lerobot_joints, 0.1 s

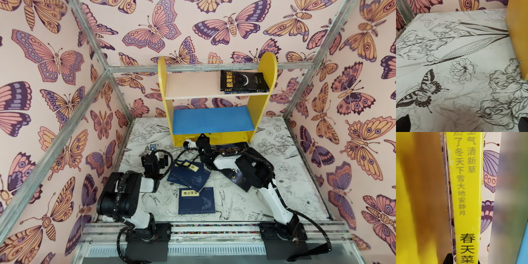R joints 46 135 83 35 42 -78, 492 48 99, 97 5 -22, 23 -1 97, 13. L joints -3 90 19 47 -12 2, 374 318 79, 90 16 -40, 13 -99 -11, 94. Camera -126 66 883, 64 1 -77, -1 -100 -2
{"right_j1.pos": 46.2, "right_j2.pos": 134.6, "right_j3.pos": 83.1, "right_j4.pos": 34.6, "right_j5.pos": 42.1, "right_j6.pos": -77.7, "right_grip.pos": 14, "left_j1.pos": -3.5, "left_j2.pos": 90.2, "left_j3.pos": 18.8, "left_j4.pos": 47.1, "left_j5.pos": -12.1, "left_j6.pos": 2.1, "left_grip.pos": 100}

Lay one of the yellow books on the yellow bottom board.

{"right_j1.pos": 43.7, "right_j2.pos": 142.6, "right_j3.pos": 91.7, "right_j4.pos": 31.6, "right_j5.pos": 39.3, "right_j6.pos": -79.4, "right_grip.pos": 0, "left_j1.pos": -3.5, "left_j2.pos": 90.2, "left_j3.pos": 18.8, "left_j4.pos": 47.1, "left_j5.pos": -12.1, "left_j6.pos": 2.1, "left_grip.pos": 100}
